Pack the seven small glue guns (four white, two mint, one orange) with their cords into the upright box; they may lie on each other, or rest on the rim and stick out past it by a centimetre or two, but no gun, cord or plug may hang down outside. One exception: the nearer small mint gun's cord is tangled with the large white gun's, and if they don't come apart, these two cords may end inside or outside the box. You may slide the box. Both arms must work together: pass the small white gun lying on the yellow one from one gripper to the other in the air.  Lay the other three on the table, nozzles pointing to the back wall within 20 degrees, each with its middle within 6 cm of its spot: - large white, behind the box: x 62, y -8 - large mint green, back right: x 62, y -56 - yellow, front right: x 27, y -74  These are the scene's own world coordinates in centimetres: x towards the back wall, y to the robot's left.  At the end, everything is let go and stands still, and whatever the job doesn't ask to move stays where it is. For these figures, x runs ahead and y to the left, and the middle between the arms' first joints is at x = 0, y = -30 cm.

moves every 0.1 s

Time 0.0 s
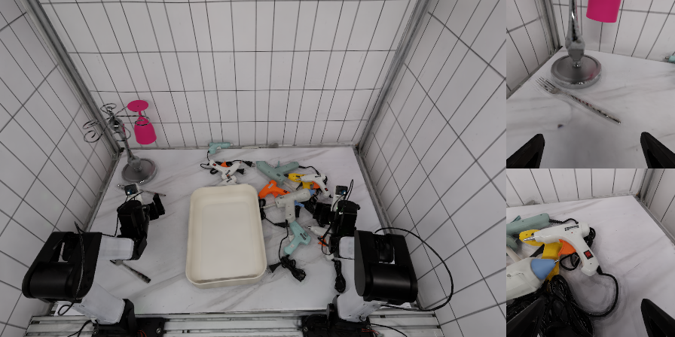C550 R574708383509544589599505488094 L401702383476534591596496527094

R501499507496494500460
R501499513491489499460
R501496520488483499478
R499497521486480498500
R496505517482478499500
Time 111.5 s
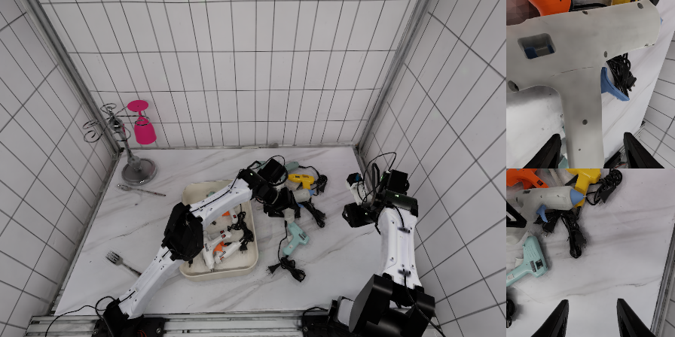C550 R579684357486587548596500527047 L535708372563578497578438504062

L505517501
L505515501
L504516501
L503516501
L503517500
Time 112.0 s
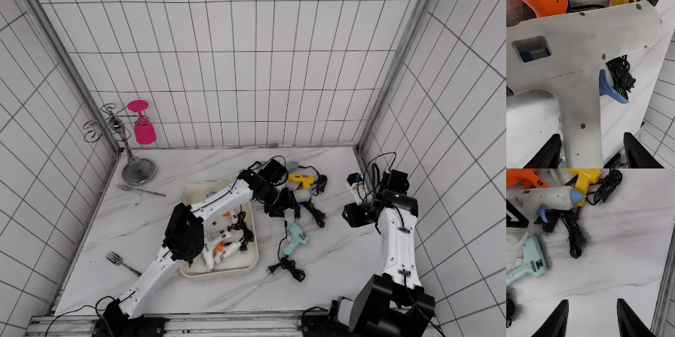C550 R579684357486587548596500527047 L536709373563578497578437504062

L502515500
L502509499
L501502500
L501497501
L500497501
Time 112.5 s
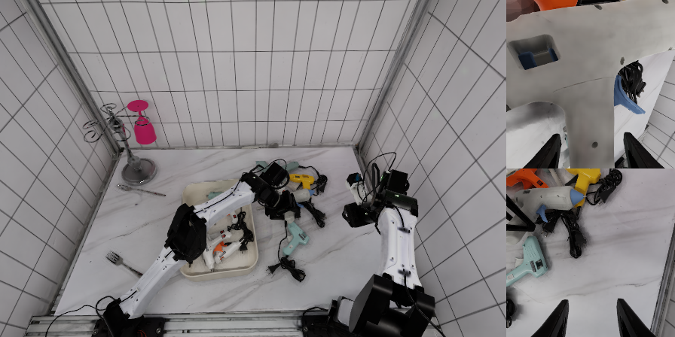C550 R579684357486587548596500527047 L536713372562579497579438505062

L500498501
L500498500
L500498500
hold
hold
L499499500500500500460
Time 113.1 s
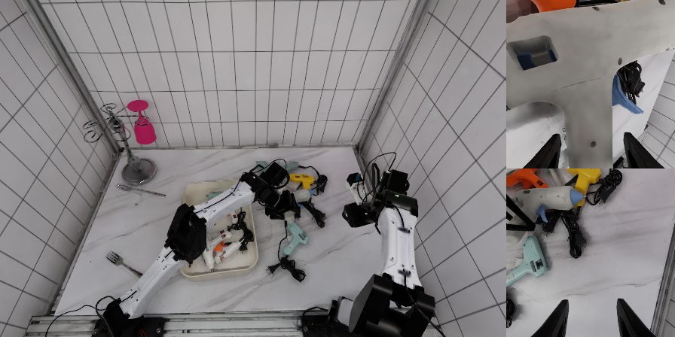C550 R579684357486587548596500527047 L537713372562578497578438505053

L499499500500500500460
L499499500500500500460
L500498500500500500463
L500498500500500499463
L501498500500500499463
L505475499503500495490
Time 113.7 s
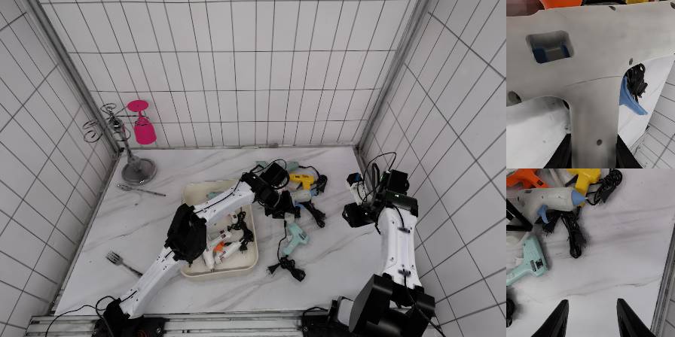C550 R579684357486587548596500527047 L536713372561579497579439506037

L509452498506501491490
L511431495508500488490
L513409492510500485490
L512416494509500486490
L508410491509498486490
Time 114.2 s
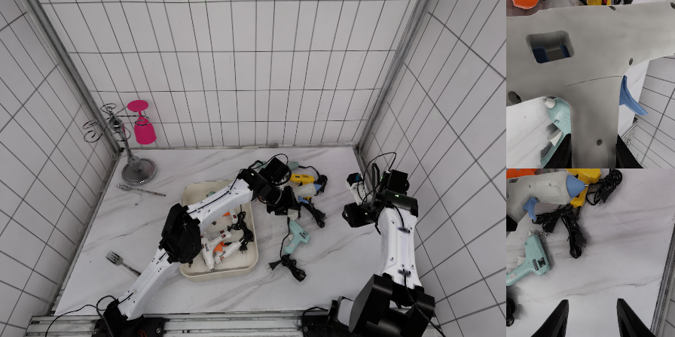C550 R579684357486587548596500527047 L538700369566575500575434503037

L503412488507496488490
L501429491506496490490
L498423489506495490490
L495418485506495490490
L491410485506493488490
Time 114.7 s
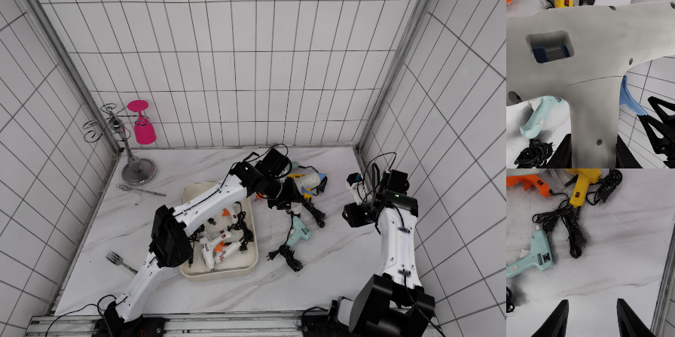C550 R579684357486587548596500527047 L538681364570571505571430505037

L492423490506494489490
L490416492507493487490
L487414497507490484490
L483408499508487482490
L487420499508489483490
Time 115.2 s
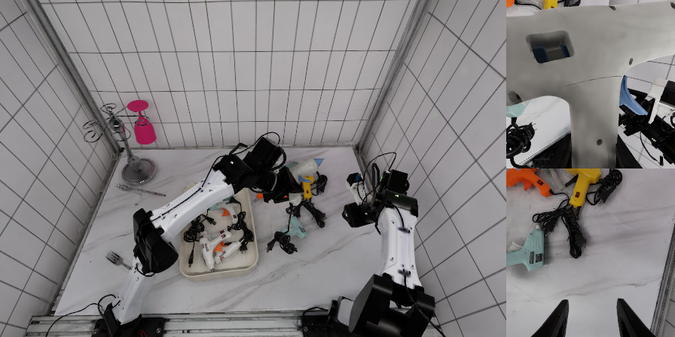C550 R579684357486587548596500527047 L533661361574565514565424510037

L487411503510489480490
L486407506511488478490
L489424506509490481490
L486416505510489479490
L490429503510492482490
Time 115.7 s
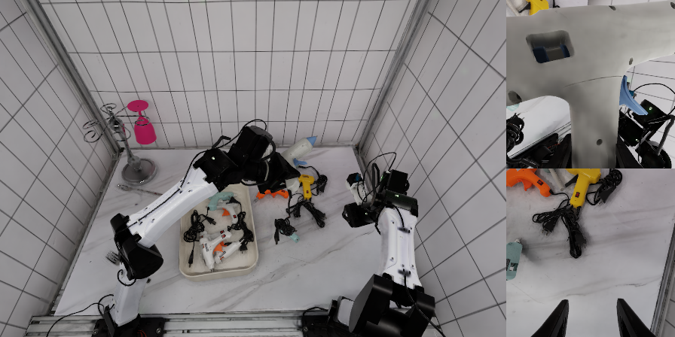C550 R579684357486587548596500527047 L530644362579555525554417513037

L486418504511490480490
L489428503510492482490
L484413504512490479490
L487418503512492480490
L488422502512494481490
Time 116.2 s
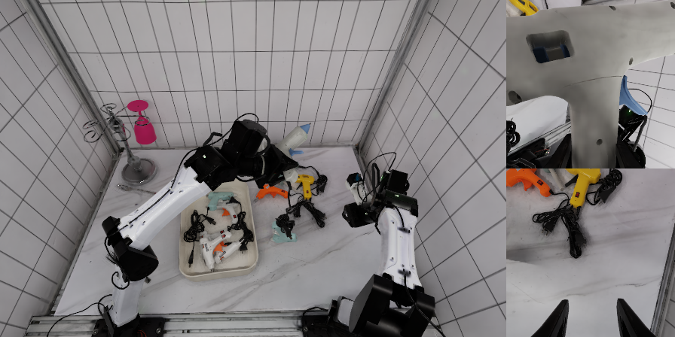C550 R579684357486587548596500527047 L528636363580550533547413517037

L483408501514492479490
L484416500513493480490
L486423500512495482490
L489441499510497485490
L491450499509498487490
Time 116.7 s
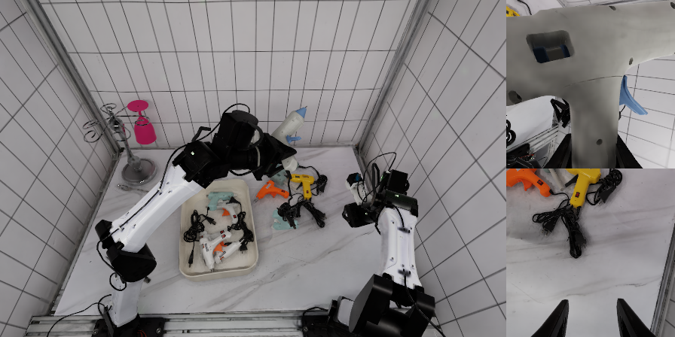C550 R579684357486587548596500527047 L526625363582542539539409515037

L492455499509498489490
L492455500509498489490
L492456500509498489490
L493457499509499489490
L495465499507499491490
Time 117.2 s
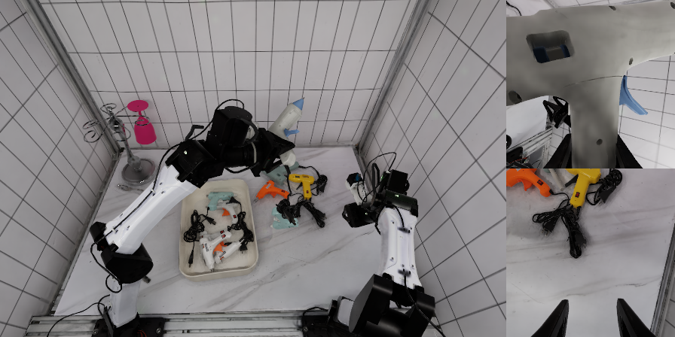C550 R579684357486587548596500527047 L524617363584535542533406511037

L499478500505500494490
L503494502
L505509503
L504514503498500503490
L504514503498500503490
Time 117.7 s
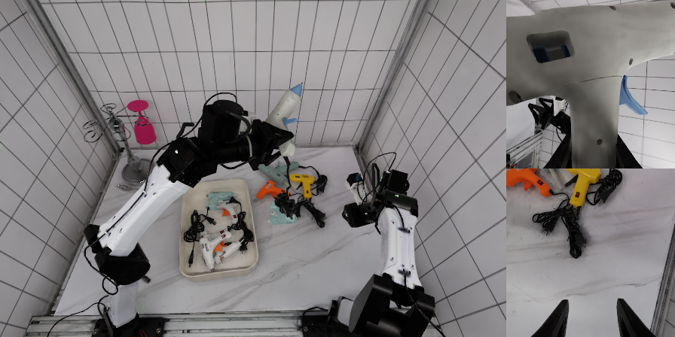C550 R579684357486587548596500527047 L523610362586528544528404506037

L504514503498500503490
L504514502498500503490
L504513503498500503490
L503511502
L503507502
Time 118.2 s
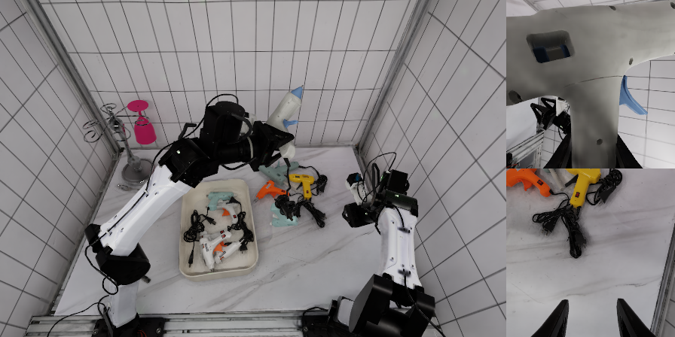C550 R579684357486587548596500527047 L523612363585529543529404507037

L502507501
L502506501
L501504500
L501502500
hold
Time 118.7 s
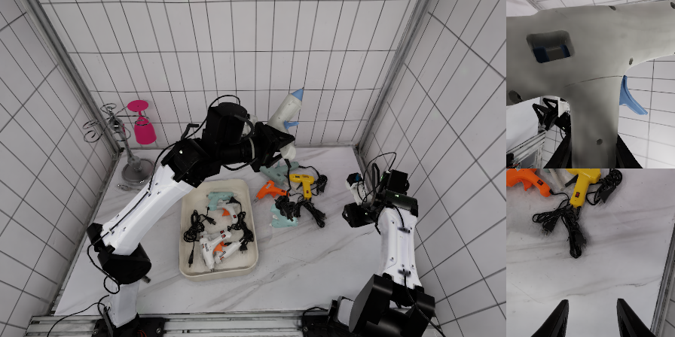C550 R579684357486587548596500527047 L524614363585531543530405508037

hold
L499498498
L499495498
L499494498
L499495499
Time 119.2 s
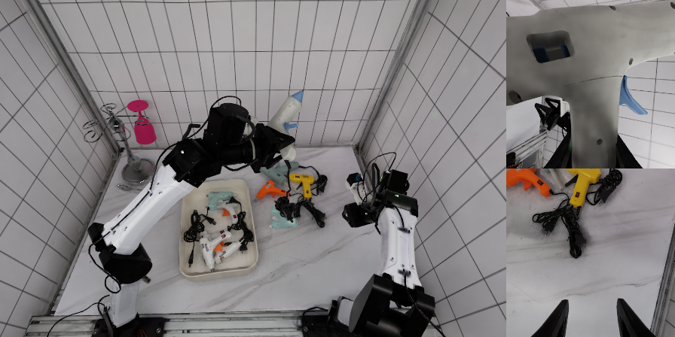C550 R579684357486587548596500527047 L524615363585532543531405509037

L484495504500493499490
L469495509498487500490
L464495509498485500490
L454486511498481498490
L448482511499478497490
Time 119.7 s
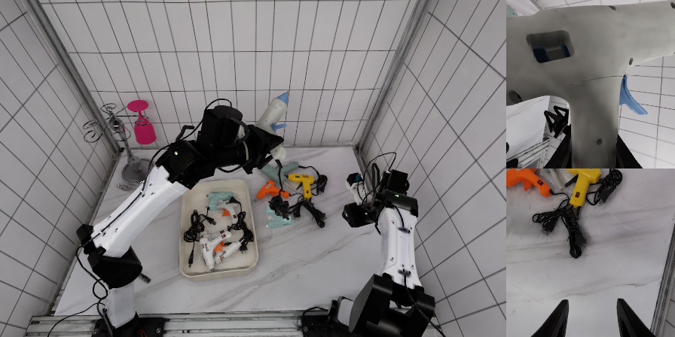C550 R579684357486587548596500527047 L518618366578536551533407515037

L452483510499480497490
L451487511498479498490
L450492513497478499490
L455499511495480500490
L452501511495479501490
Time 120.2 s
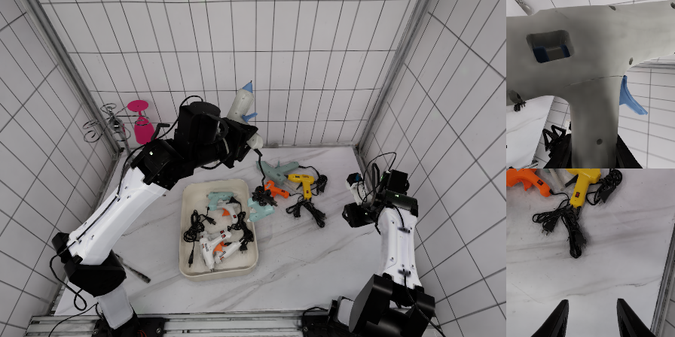C550 R579684357486587548596500527047 L500613372562536569527407524037

L449500511495478501490
L453500509495479500490
L449499509495478500490
L447499509495477500490
L451498508496479500490
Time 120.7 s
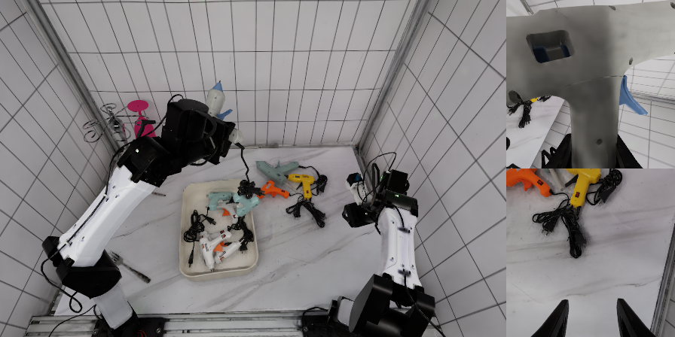C550 R579684357486587548596500527047 L486615377544541580522409535037

L447496508496477500490
L445494507497476500490
L453494504498479500490
L454504505497477501490
L455513505495474501490
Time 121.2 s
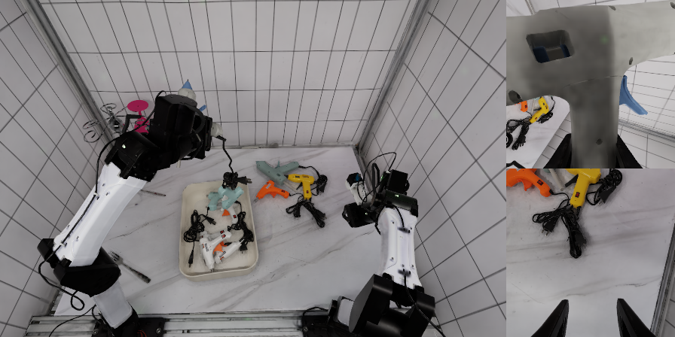C550 R579684357486587548596500527047 L472614381524544587513410542037

L456525505489479505490
L457535505482485510490
L467546504478490513490
L478558501475494514490
L488562495476497514490
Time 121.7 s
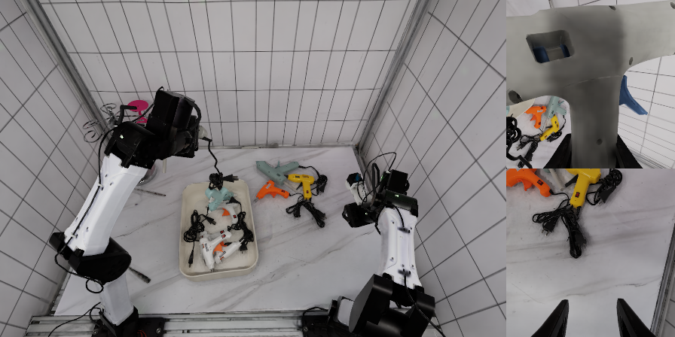C550 R579684357486587548596500527047 L461623384507558581513419557037

L491563494476499513490
L491559496478498512490
L489558497479498512490
L489565500478498512490
L488570502478499513490
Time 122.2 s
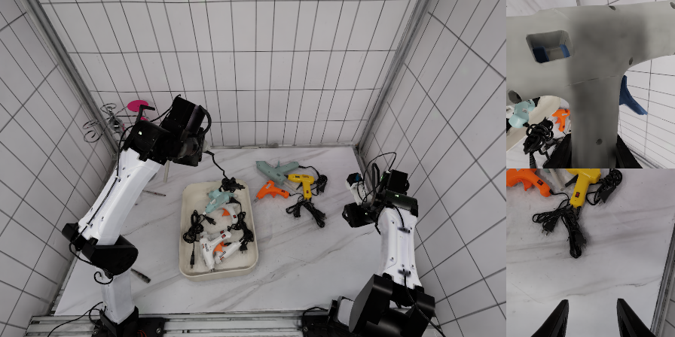C550 R579684357486587548596500527047 L460637385502571570519431570037

L486570504478499512490
L488555502483499510490
L488551505486499509490
L487551507487500509490
L485557511486500510490
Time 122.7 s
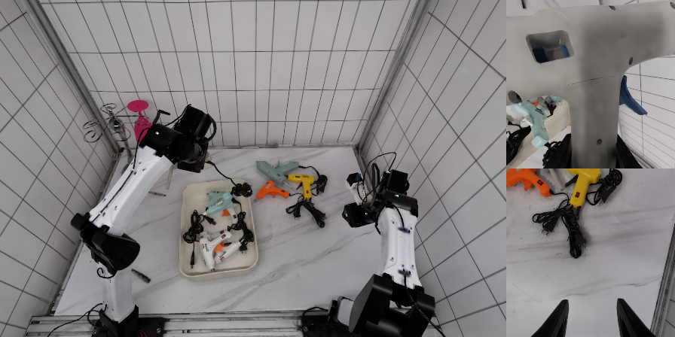C550 R579684357486587548596500527047 L458653390498579561521441578037

L485551508487499510490
R492504509499495500500 L485552510487500510490
R484508518499490500500 L484552511486500510490
R478511525499486499500 L482555514485500510490
R483507524501489499500 L483550510486500509490
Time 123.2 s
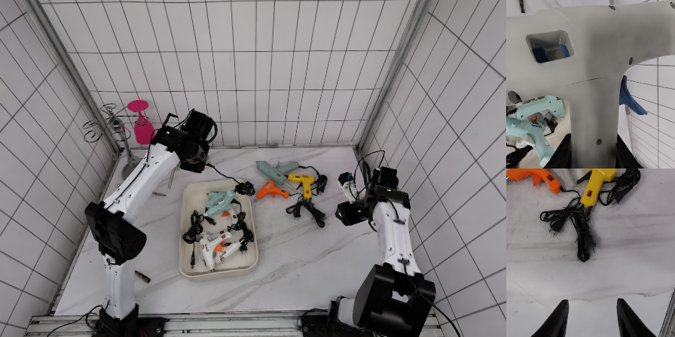C550 R573688360481588543593503536047 L455666399494583555523448582037

R484504526502488498500 L485548511489501508490
R482503528503488498500 L486544514492501506490
R478506532502485498500 L486547520494501505490
R482506526502488498500 L486548515492500506490
R483506526502488498500 L485550517492500506490
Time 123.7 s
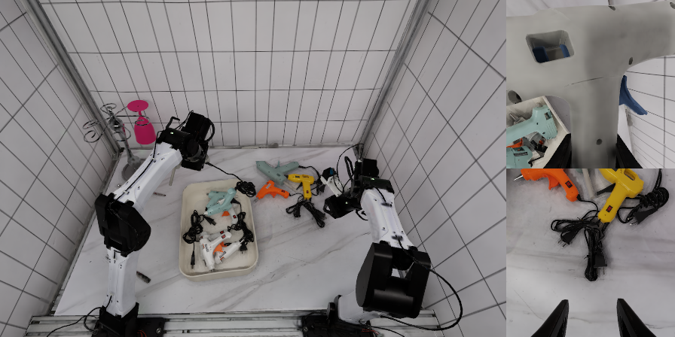C550 R566692369476589538587503549047 L452675409493583556523447581037

R481506527503487498500 L486548519492501505490
R477507531502485498500 L485547524494501505490
R481506526502487499500 L486540519494500505490
R481507526502487499500 L487539519495500504490
R479507526502486499500 L488538519496501503490
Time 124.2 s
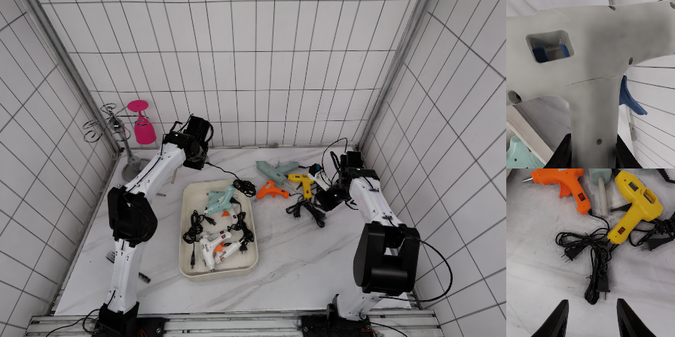C550 R559695377472590534579501562047 L449687420493582556524447581037

R474508530501484499500 L487541523496500503490
R478508524501486500500 L487539517495500503490
R479509522501486500500 L487545512493500504490
R477509522500486500500 L488550506491500505490
R474509526500484500500 L490553506490500505490
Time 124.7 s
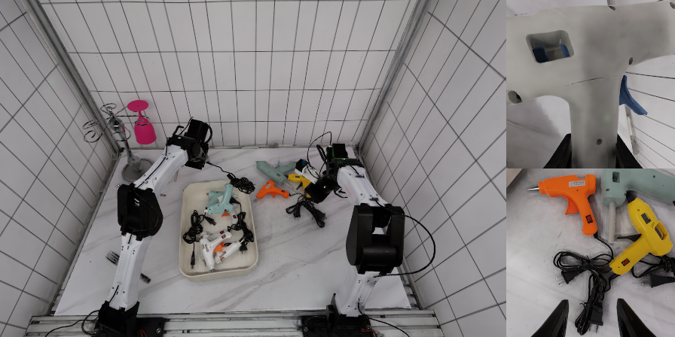C550 R552698386469590530569499573047 L447696428493582557524446580037

R476510520499486501500 L491549503490500505490
R479511512497488501500 L491548498489500504490
R482510508497489501500 L490542495489500504490
R482508509497490501500 L491537494490500504490
R484508507497490501500 L491536493490499504490
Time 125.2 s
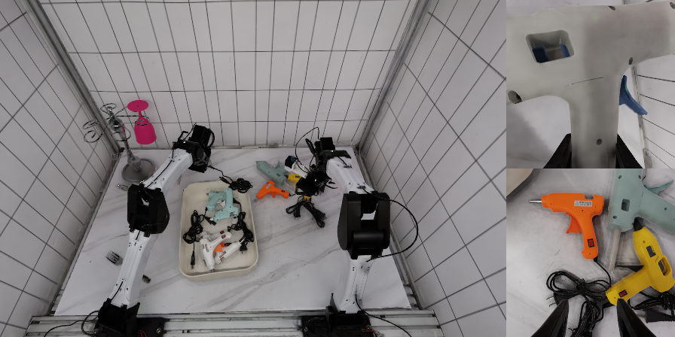C550 R544702395466590526557498582047 L448708434493583555525448582037

R486508505497492501500 L489535490490499505490
R488507502497493501500 L488534489490499505490
R489507501497494502500 L487533488490499505490
R489507501497494502500 L487533488490499505490
R489507502497494502500 L487535488489499505490
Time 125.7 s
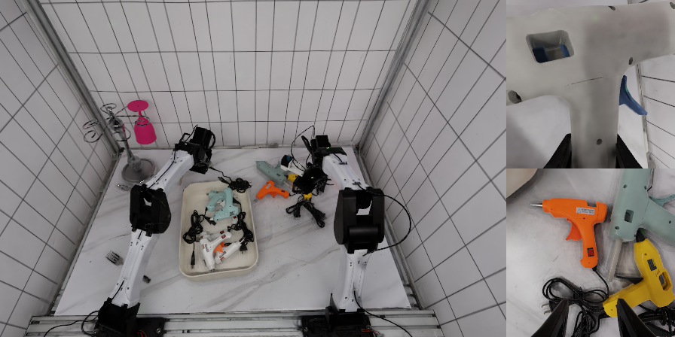C550 R542703398465591524552498585047 L448712435493583555525448582037

R488507502497494501500 L487536488489499505490
R489507500497495501500 L488533487489499505490
R491506498497496502500 L487529485489499505490
R494505496497497502500 L488524485490499505490
R495505497497498502500 L488522485490499505490
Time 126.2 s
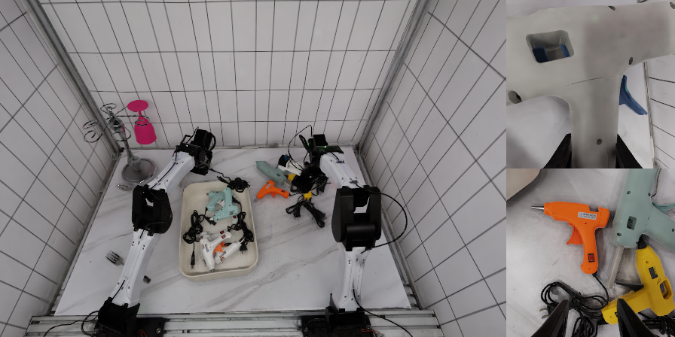C550 R540703399464591523550498587047 L448715435493584554526449582037

R495505497497498502500 L488522485490499505490
R495505497497498501500 L488522485490499505490
R496504497497498501500 L488522485490498504490
R497503497 L489518486492499504490
R497501498 L492511490494499503490
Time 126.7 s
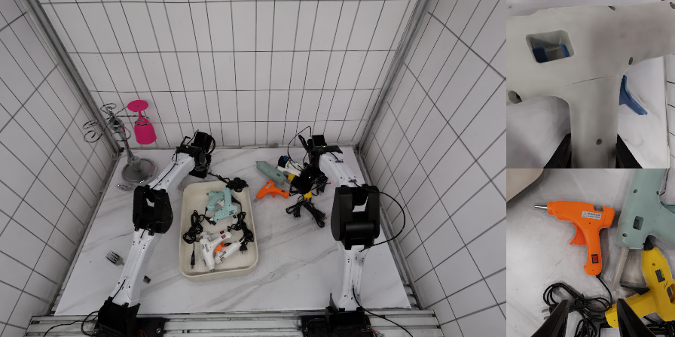C550 R539705398463591520549501587047 L445720433491587548526456586037

R498500499 L496504494497499502490
L499500496
L502499498
L502499499
L502499499
hold
L501499499500500500515
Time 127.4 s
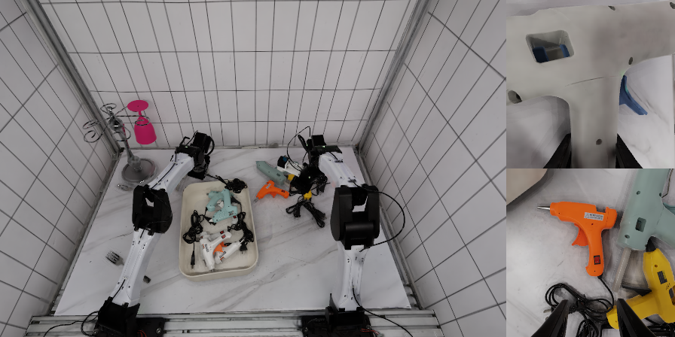C550 R539704398463591519548501588047 L444721432489588546526458587037

L500499500500500500515
L500499500500500500514
L500502496
L501502496
L501502496
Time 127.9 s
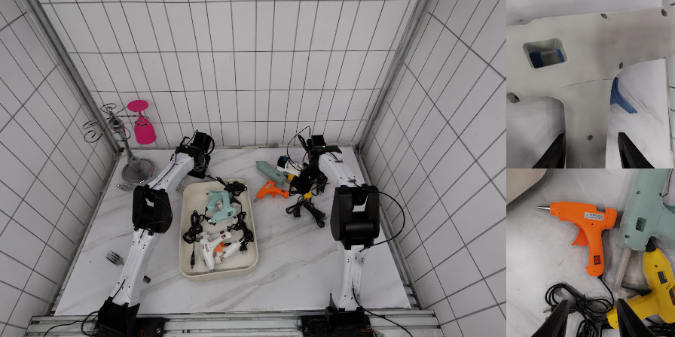C550 R539705398463591519548501588047 L444720433489587548526456586051

L501487496500500499500
L501472497503500498500
L500457497506500497500
L501455500507500497500
L501446501511500496500
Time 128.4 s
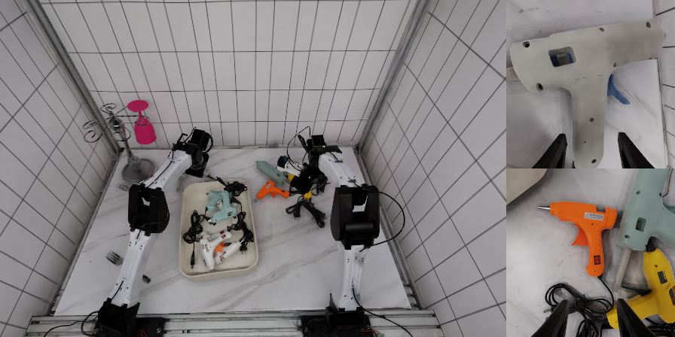C550 R539705398463591519548501588047 L443713430489587548526456586051

L500446500512501496500
L497445496512501497500
L500453502512501497500
L498457498509508502500
L494464490505514507500
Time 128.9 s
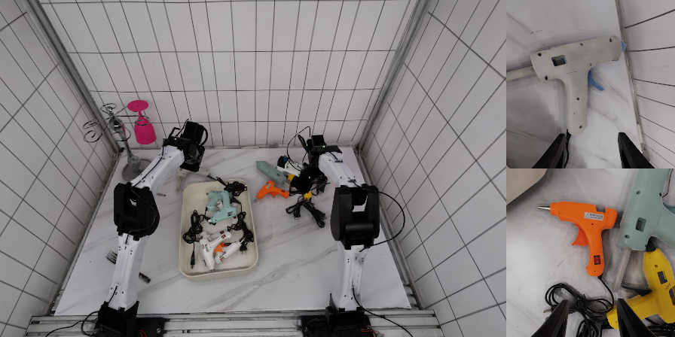C550 R539705398463591519548501588047 L442699426491584554529451582051

L489469478502520512500
L486467472502522514500
L489470483504517510500
L488470485505518509500
L486475483505519511500
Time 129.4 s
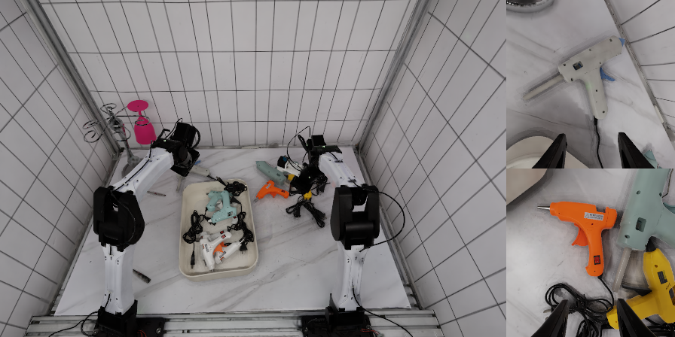C550 R539705398463591519548501588047 L437691414490584553553460575051

L488483484503516509500
L489477483504518509500
L488473482504520510500
L490479484503516508500
L489476481503517509500
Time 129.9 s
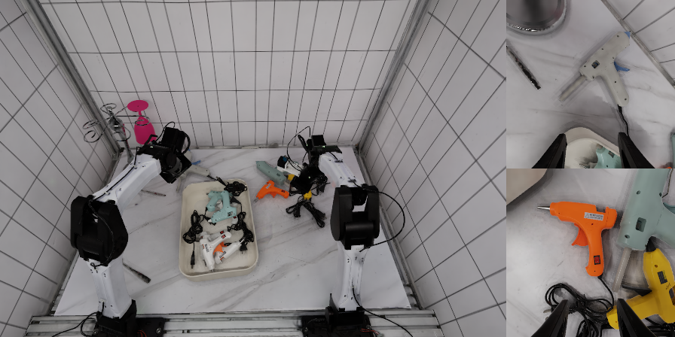C550 R539705398463591519548501588047 L432686404489584553572470563051

L489478477502520510500
L491485480502516508500
L489481479502518509500
L489480476502520511500
L491485481501517508500
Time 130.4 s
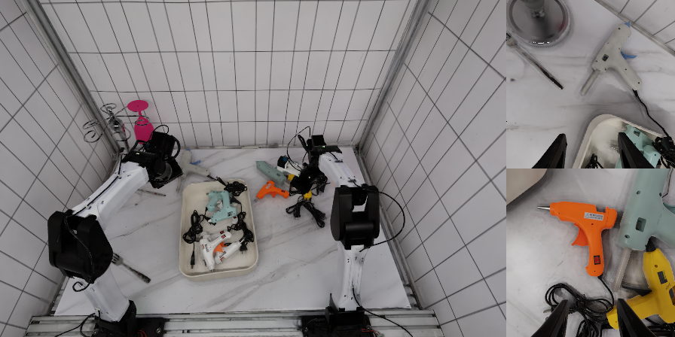C550 R539705398463591519548501588047 L427682394489584553585480549051

R493511507500498500500 L492484482501516508500
R485522513500496500500 L492485483501516508500
R480530517500494500500 L492489479500516508500
R482526513500495500500 L494489484501513506500
R487521510502496500500 L496488488501511504500
